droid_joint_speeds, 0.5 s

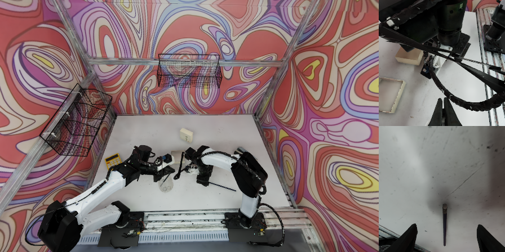R joints 47 105 69 -66 6 -25, 201 -123 42, -7 -23 -97, 95 -31 1, 74. L joints -31 60 37 -20 41 29, 190 65 168, 14 -84 -52, -98 -19 4, 5. Camera -142 -6 911, 65 -1 -76, 0 -100 2

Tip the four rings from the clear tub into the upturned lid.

[0.30, -0.74, -0.52, 0.72, -0.08, 0.48, 0.00, 0.20, -0.19, 0.41, -0.32, 0.31, -0.21, 0.98]
